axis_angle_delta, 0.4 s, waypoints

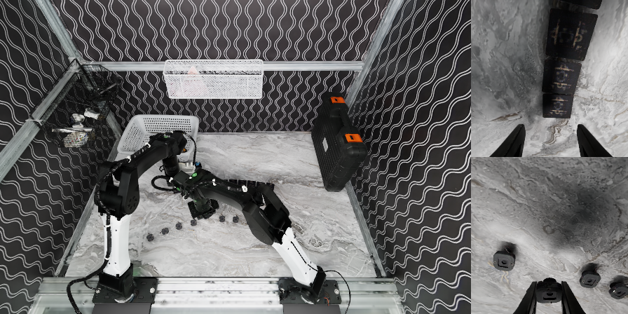R 252 56 53, 1 -1 -100, 42 -91 1, 24. L 403 198 52, 0 5 -100, -94 -34 -1, 53. Camera -125 -62 879, 63 0 -78, 0 -100 0

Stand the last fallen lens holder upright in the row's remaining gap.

right position: 0.2 0.2 -2.4; rotation: 0.16 0.48 -0.86 0.4; gripper: 1.8
left position: -0.2 0.2 -2.8; rotation: -0.05 0.37 -0.93 2.0; gripper: 5.4
